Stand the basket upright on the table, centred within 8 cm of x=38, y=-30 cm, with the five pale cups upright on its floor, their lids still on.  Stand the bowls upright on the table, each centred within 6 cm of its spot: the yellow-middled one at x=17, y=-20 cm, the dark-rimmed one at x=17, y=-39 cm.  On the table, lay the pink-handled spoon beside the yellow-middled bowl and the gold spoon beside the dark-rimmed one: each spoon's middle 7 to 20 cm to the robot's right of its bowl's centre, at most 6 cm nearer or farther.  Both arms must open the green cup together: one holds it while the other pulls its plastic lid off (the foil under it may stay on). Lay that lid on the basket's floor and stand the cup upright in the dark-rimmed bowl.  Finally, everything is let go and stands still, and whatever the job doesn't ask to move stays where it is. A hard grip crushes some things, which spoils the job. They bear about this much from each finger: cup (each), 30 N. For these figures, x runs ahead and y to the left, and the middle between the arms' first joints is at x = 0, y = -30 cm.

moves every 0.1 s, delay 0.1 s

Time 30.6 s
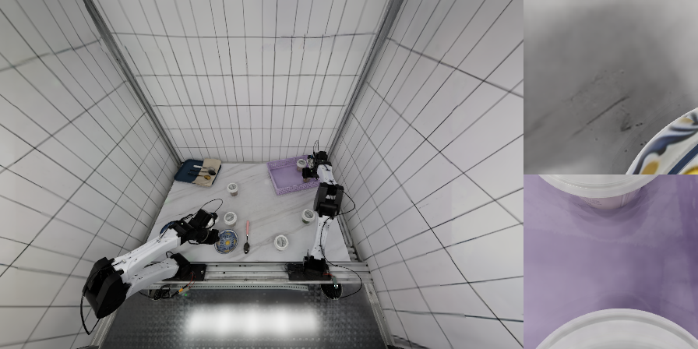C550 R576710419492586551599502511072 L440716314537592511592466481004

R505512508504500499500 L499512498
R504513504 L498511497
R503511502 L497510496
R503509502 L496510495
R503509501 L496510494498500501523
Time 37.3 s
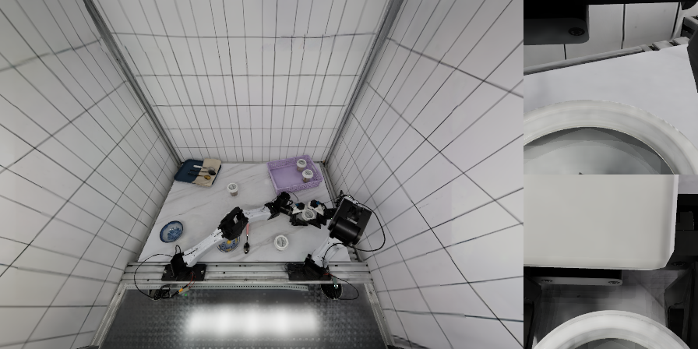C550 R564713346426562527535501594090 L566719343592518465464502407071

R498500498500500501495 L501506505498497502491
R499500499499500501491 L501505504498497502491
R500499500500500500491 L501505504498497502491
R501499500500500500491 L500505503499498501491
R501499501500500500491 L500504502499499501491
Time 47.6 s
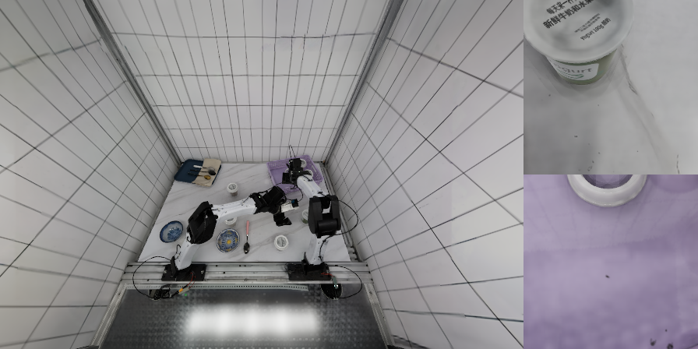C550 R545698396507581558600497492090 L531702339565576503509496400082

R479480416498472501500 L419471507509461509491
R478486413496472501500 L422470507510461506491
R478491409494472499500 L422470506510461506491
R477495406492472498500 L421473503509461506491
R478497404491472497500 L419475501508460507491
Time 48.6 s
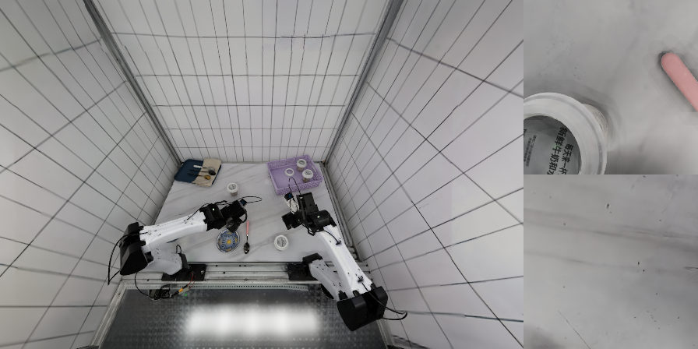C550 R533687329475585546585496553090 L458695331503591542581522446048

R495510409487480494500 L408488490495461508494
R502511425488487493500 L409489489494462508500
R510511455490497493500 L409489487494463509500
R514507478494504494500 L410490486494464509500
R515504494497509496500 L424490488495471508500
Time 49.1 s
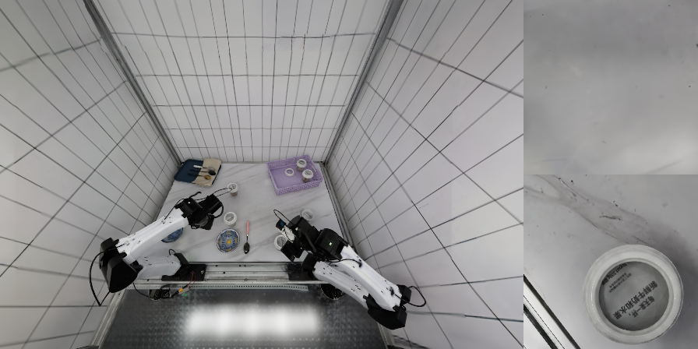C550 R528687300467590528565500576090 L416692326470593522595531495041

R511501497499506498500 L439491491496477506500
R509500497500504499500 L466492497499489504500
R507499497 L486494503502497502500
R505499497 L497494506504501501500
R503499498 L501494508505502500500
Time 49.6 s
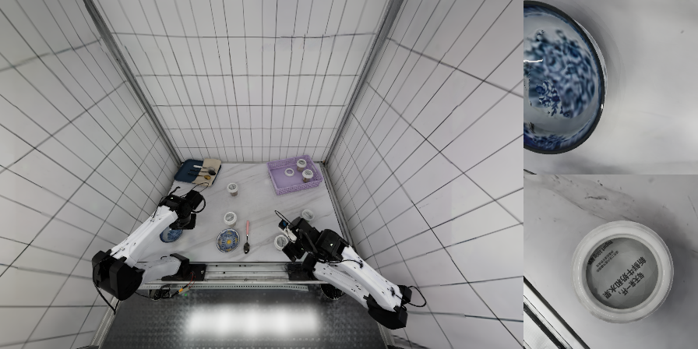C550 R530688300470591529569500573090 L400691322461592507592537513041

L501494509505502500500
L501494509505502499500
L501494509505501499500
L502495508505501499500
L503495508504500499500
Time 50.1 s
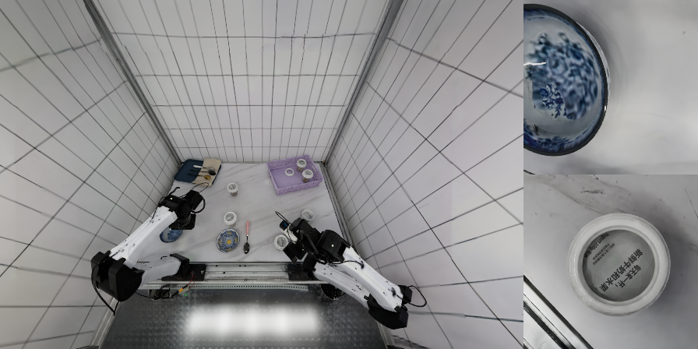C550 R531688299471591529569499572090 L400691322461592509592538512041

L502496507503500499500
L502497505
L501499503
hold
hold
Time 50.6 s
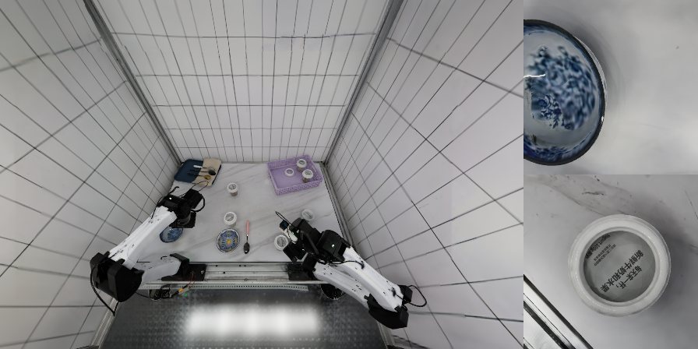C550 R531688299471591529569499572090 L400690324462592512592537513041

hold
R494518507 L491514501500498500500
R489535514 L482528502
R485551518500501500500 L474545502499496500500
R481553520 L471553503500497500500
R479542520501500503500 L479545508
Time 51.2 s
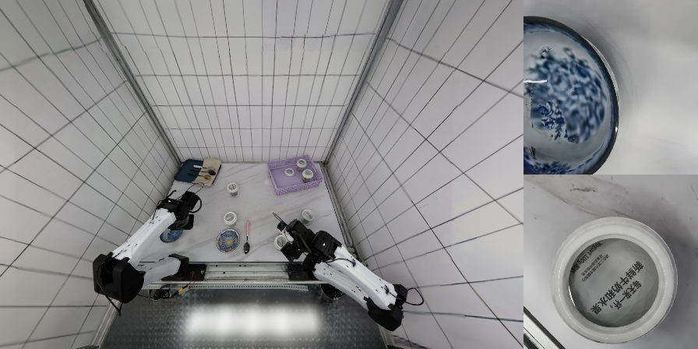C550 R530699302473592528570498571090 L394698324461592508591537517041

R480533519502500503500 L486536511503502499500
R483526517502499504500 L492529512504503499500
R485525514502499503500 L493530509502502499500
R488521510501499502500 L493530505
R490518507 L494528503
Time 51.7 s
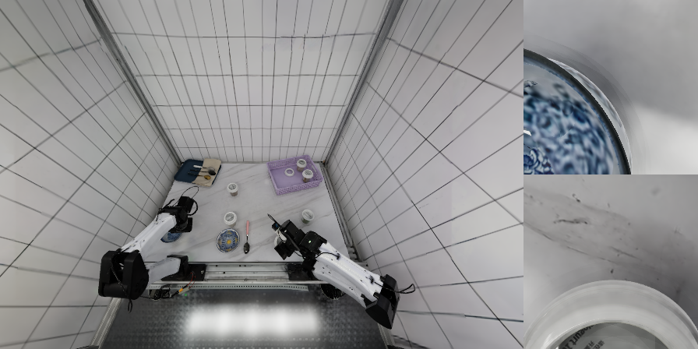C550 R524712307473592529571498571090 L388712326461591509591537518041

R494512505 L495522502501501499495
R497509503 L497518501501501499495
R499507500500499501495 L499513500500501499491
R500508499499499500495 L500511498499500499491
R501509498499499499491 L500509496498500499491
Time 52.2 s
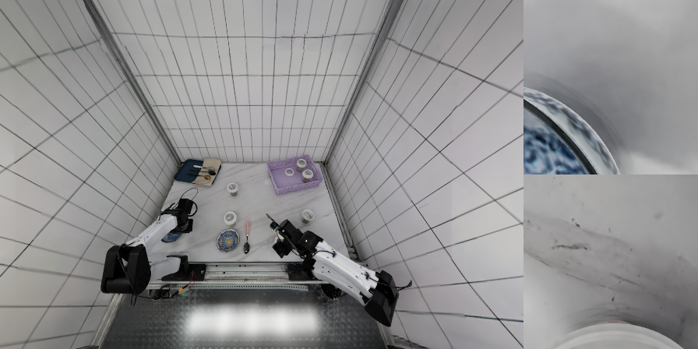C550 R522713309471591531571499571086 L387716328460591511591537518029

R502508498498499499491 L500508494498500499491
R501507498498499499491 L500508493498500499491
R500504498499499500491 L500508493498499499491
R500503499499499500491 L500506494498499499491
R501502500500500500491 L501504497499499499493
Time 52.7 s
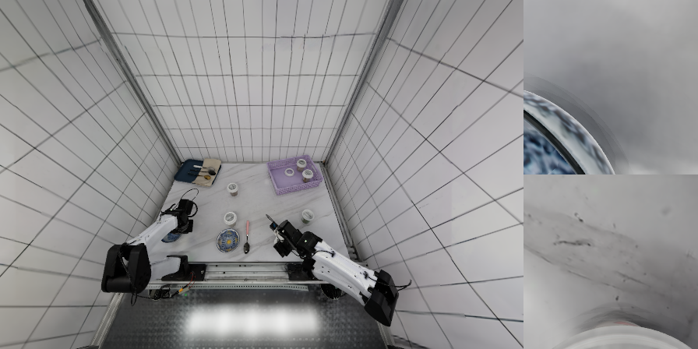C550 R522714309471591530570499572072 L386718327460591510591538517012

R502501500500500499491 L501502499499500499495
R502501499500500499495 L500502499499500499495
R502484499500500499495 L500501498499500500495
R501467499500500500495
R501439503500500500506
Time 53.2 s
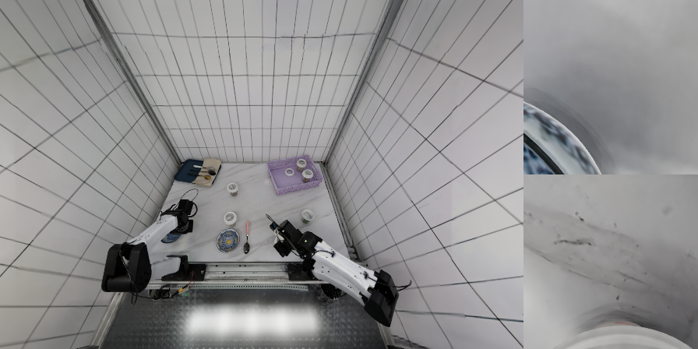C550 R523713308472592528570499572071 L387718327461592510591536517004

R499416509
R503413523500501500500 L500482499500500500506
R509422531498501499500 L500464499
R514447547496504497500 L511437499
R513463557497504498500 L521415501
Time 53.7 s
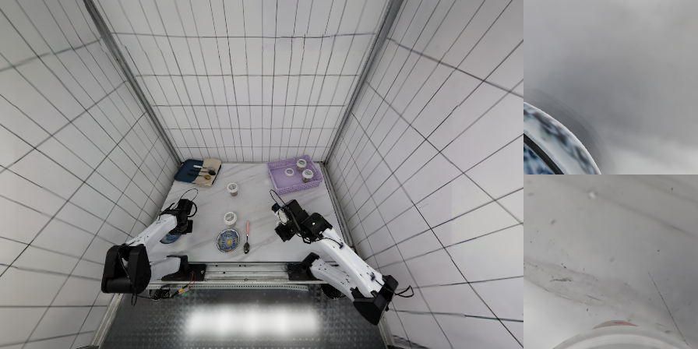C550 R524681322473590533576499565071 L387712326462592508592536517004

R511479567498504499500 L542422495502510501500
R508487574500504501500 L555440483499518502500
R507487580503504502500 L566467472496524503500
R505486586505504503500 L571480473497525504500
R504485590506505503500 L575487479500523503500
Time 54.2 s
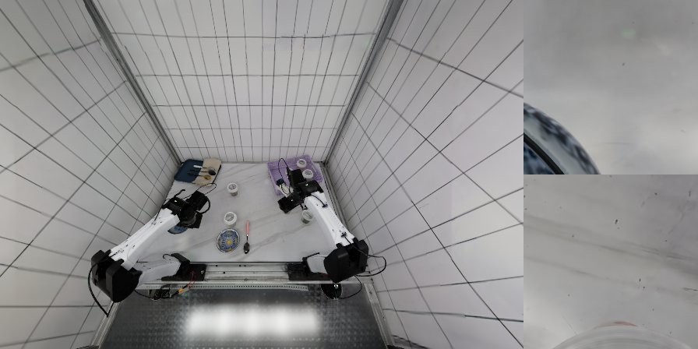C550 R530680348480594528582500557071 L411692325468593520593534490004

R505486590506506503500 L578489485502521502500
R506487589506507503500 L580489488503521500500
R507488588505508503500 L583489490504522499500
R508493586504509503500 L584490490503523499500
R509498582502511502500 L587491491503524498500
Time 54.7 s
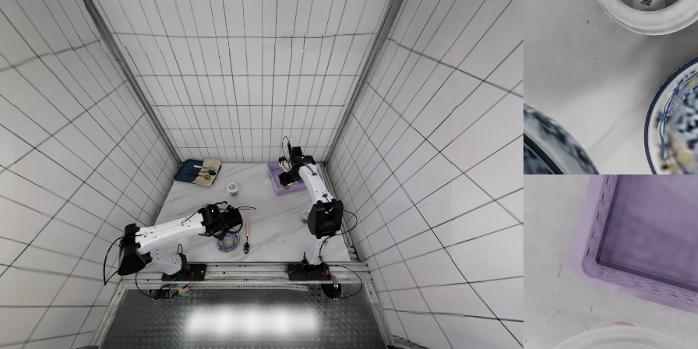C550 R533680386483592534588499548071 L445692318475592530580537453004

R507510560499509502500 L589491492503526497500
R506519540498506502500 L590491491503529497500
R504515512496504501500 L589493491503533498500
R501503503498503501500 L588495491503537498500
R499492501 L581508493503534499500
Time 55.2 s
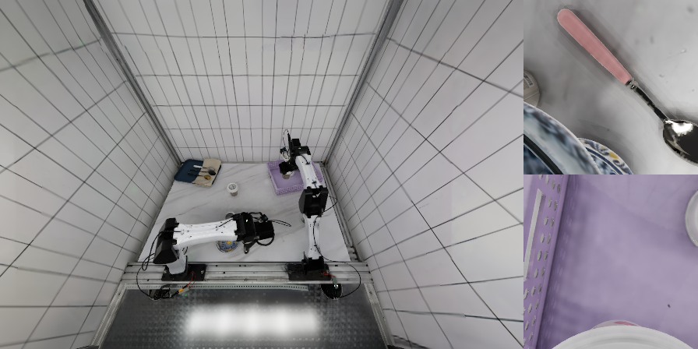C550 R536687408484592535591500542071 L481693313489593536559535428004

R498489502502502501500 L576518494503528499500
R498491502 L556528496503518498500
R498493501 L539533498503511497500
R499495501 L522518499502506496500
L514505501502503496500
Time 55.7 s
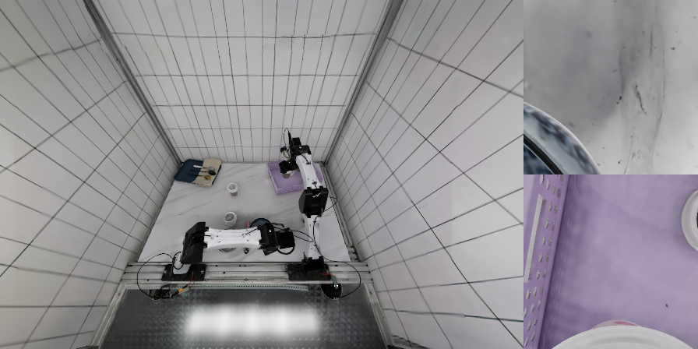C550 R536685408484592536591500541071 L503706310498593538537536414004

L511497501502502497500
L508495500502502498500
L506495500502501498500
L506495500502501498500
L506495501502501498500
L505495501
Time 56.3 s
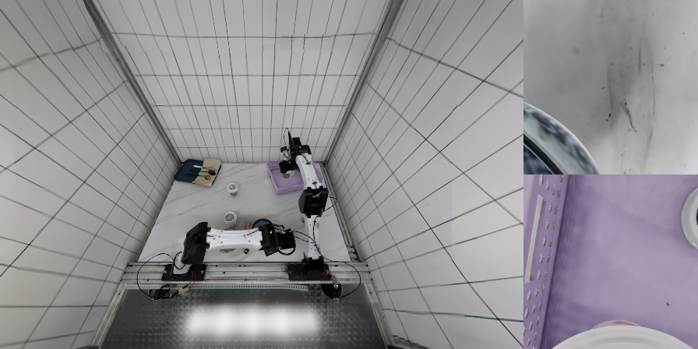C550 R536685408484592536592500540071 L505707310500593538536535414004

L505495501
L503496502
L501498502
L500499502
hold
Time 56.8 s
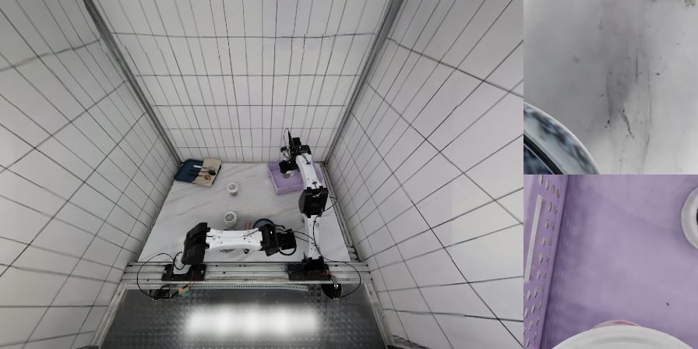C550 R536685408484592536592500540071 L506706310501592539536536414004

hold
hold
hold
R498518500 L500512500
R496536500 L500523500
R497553499 L498530500
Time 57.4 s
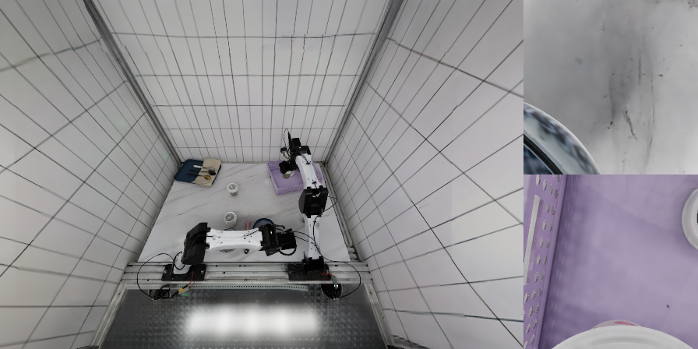C550 R536693407485594532592501540071 L507707311502592540537536414004

R497548503505500501500 L496534499
R496526511511500501500 L497529499
R496508515513500502500 L498522500
R496493516514500502500 L499516500
R496499511510500501500 L498513500
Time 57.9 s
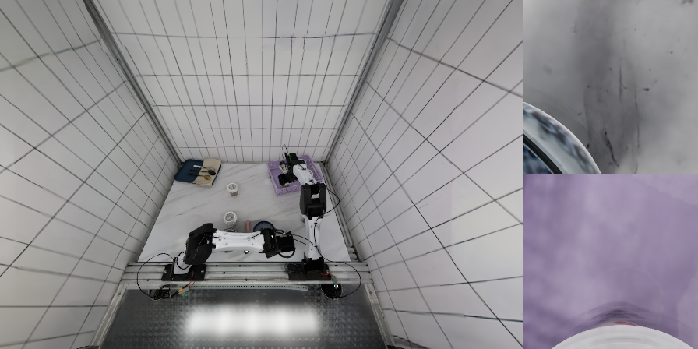C550 R536713406485594531592501540072 L507715311502592540536536414004

R497499504506500501500 L496511499
R497500502504500501500 L495509499
R497500499 L494509499
R498500496 L493508499
R498500494 L493508499500500502523
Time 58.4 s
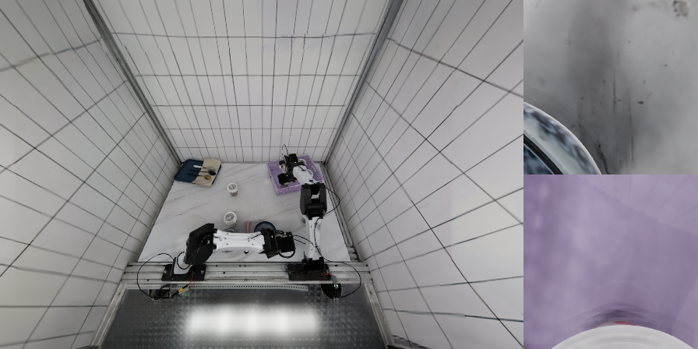C550 R536713409485592537592499540072 L507716311503592540537536414004

R498500494 L494507499500500502523
R498500493499500500514 L496504499499500501514
R498500493499500500512 L498503497
R498499494499500500508 L498486494
R498494497 L498470491
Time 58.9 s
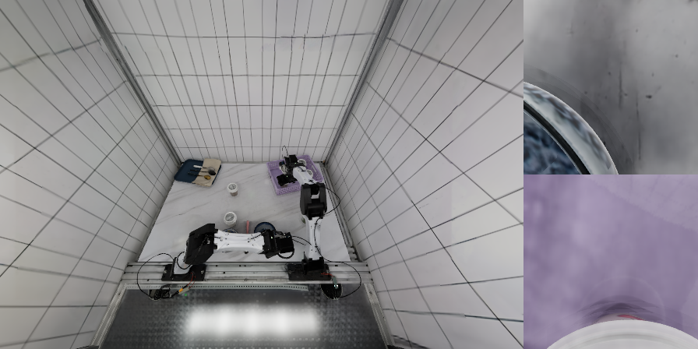C550 R536716408485592535592500540083 L506718311501591541536538415026

R498473500 L492444496
R498457499 L486422501
R502433497 L468424521498491491540
R507415492 L452436537497484486540
R513427484500490498495 L440462555496479485540
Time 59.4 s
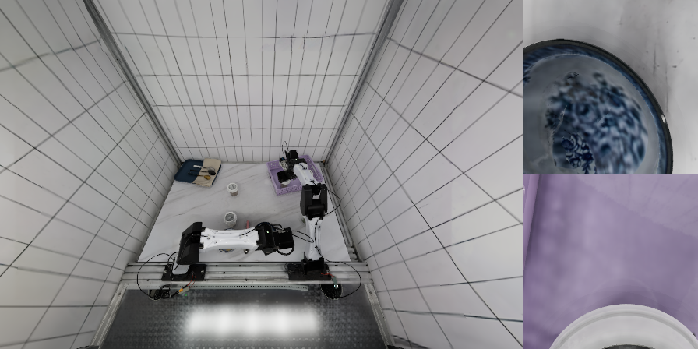C550 R535703409484591538592499540083 L502699313504591542539537416055

R518448476499480494495 L440481561495479485525
R519477471496468491491 L449492559495482483515
R520494473496461488491 L457492558496485481500
R519499475499455487491 L460488559500486479500
R518502476500452488491 L462485561503487478500
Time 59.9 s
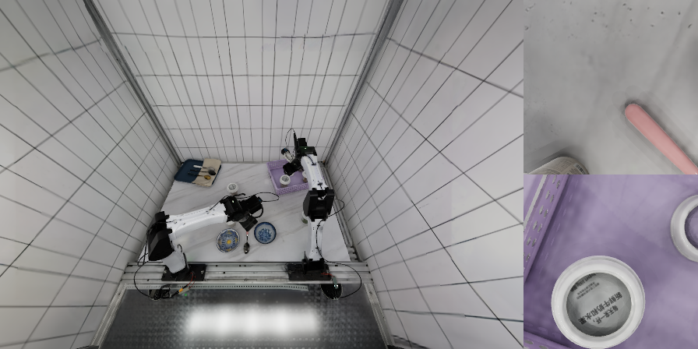C550 R541682404482591538578490562071 L474694339504592539569526432090

R518503476501450488491 L462485561505487479500
R518501476503450489491 L463484563506488479500
R516501478504449489491 L464484564507488479500
R514501478504449489491 L463483564507488479500
R512500480504449489491 L471483555507491481500
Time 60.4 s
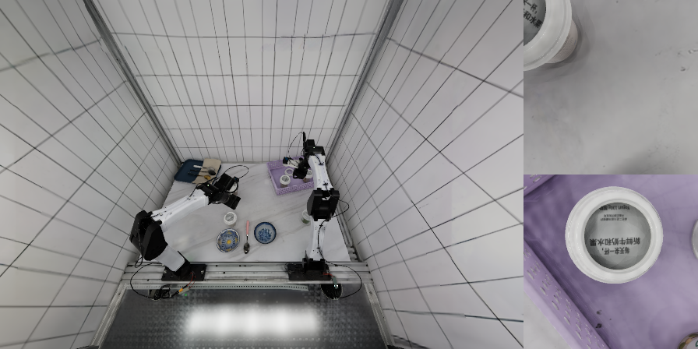C550 R551683398477593527525479594053 L449692367511588546589512457090

R511499482505449490491 L480485546507494484500
R515507479503460493491 L498488529505499488500
R520520474499472496491 L508488519505502491500
R516520478497483499492 L513485512505504493500
R510507489500489500495 L511485511505503494500
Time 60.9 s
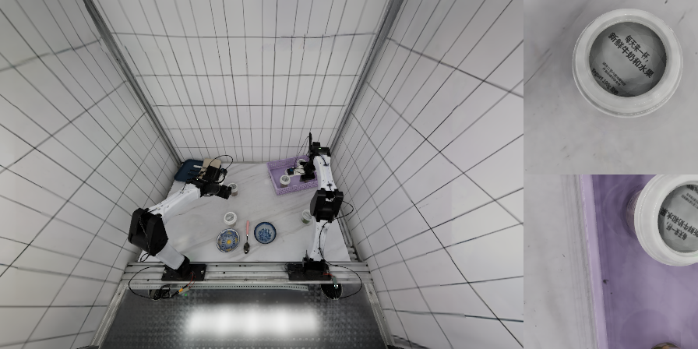C550 R558686390476595518482477596037 L442692376515586549593505464090

R502498499503493501500 L510485510504503494500
R499498498501495502500 L509486510504502494500
R498500497499497503500 L507488508504502495500
R498501496499497503500 L504494505502501497500
R498501496498498502500 L501498502
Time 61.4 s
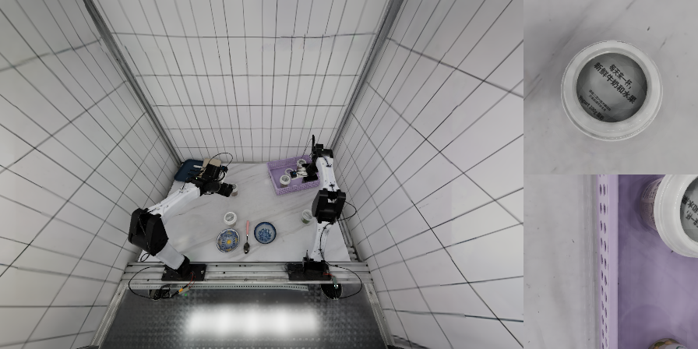C550 R559685391475594521477473593036 L444689379520583551592502462090

R499501496
R500501497
hold
hold
R501503501
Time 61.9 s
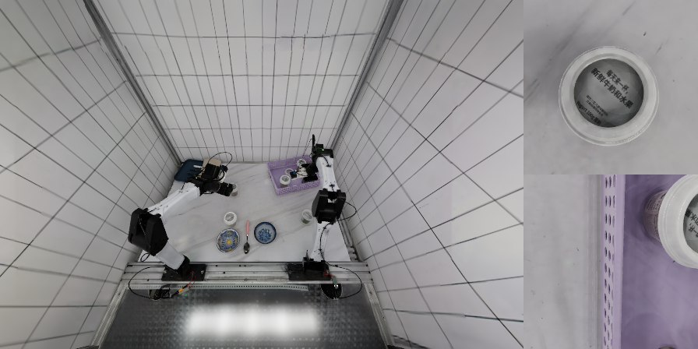C550 R558685390473594520476473593036 L444688379521583552592501462090

R501504501
R501504501
R501504501 L503517510
R501504501 L507533520
R501504501 L510546527
R501504501 L511550529
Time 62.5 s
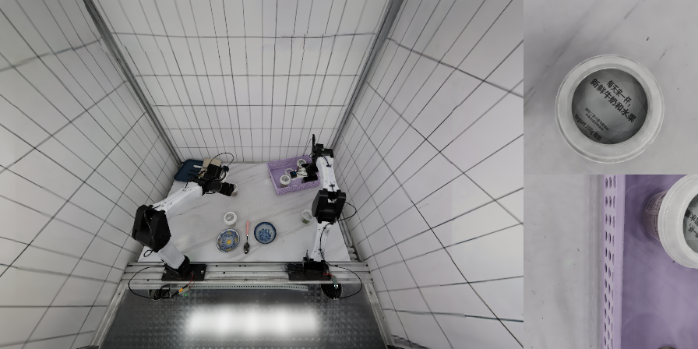C550 R558685390473594520476474593036 L446694383520584551592501462090

R501503501 L510540524
R501502501 L508531521
L506523517
L506520516
L505515513
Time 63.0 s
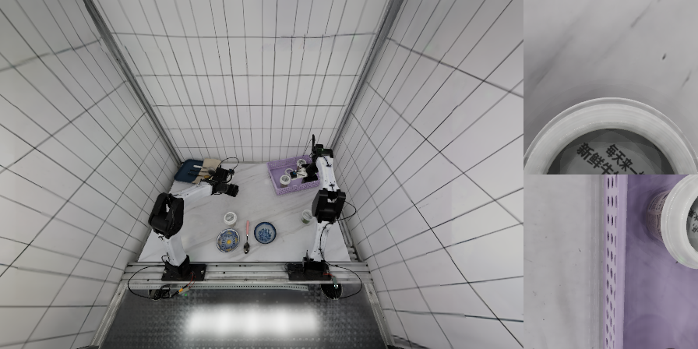C550 R558685390473594519476474594036 L449711392520584550592501462090

L504511511
L503504507
L502500505
L501499502501500500495
L500500501501500500495
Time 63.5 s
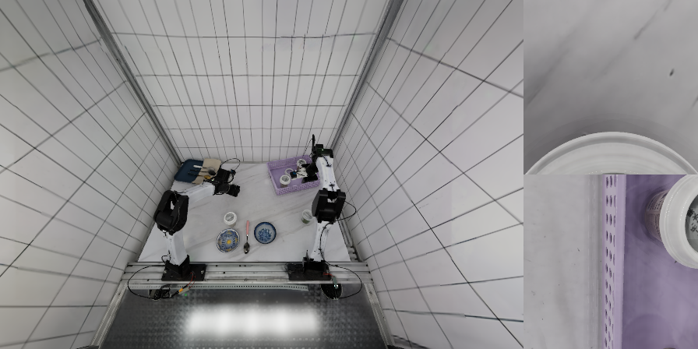C550 R558685390473594520476474594036 L450713394520583551592501462088

L500501500500500500491
L500502500500500500491
L500502499500500501491
L500502499500500501491
L499502499500500501491
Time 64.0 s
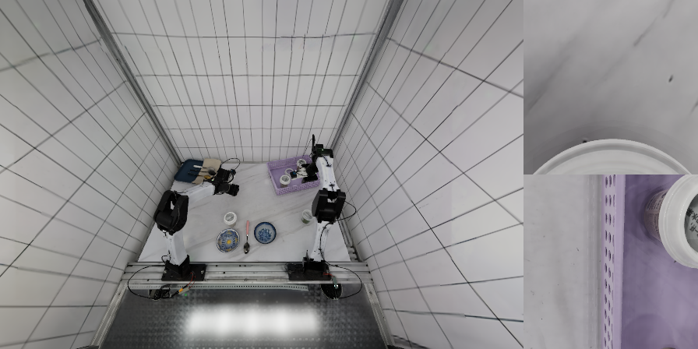C550 R558685391473594520476474593036 L450713395520583552592501462074

L500502499499500500491
L500502499499500500495
L500502499499500500495
L500485499500500500495
L500469499500500500506
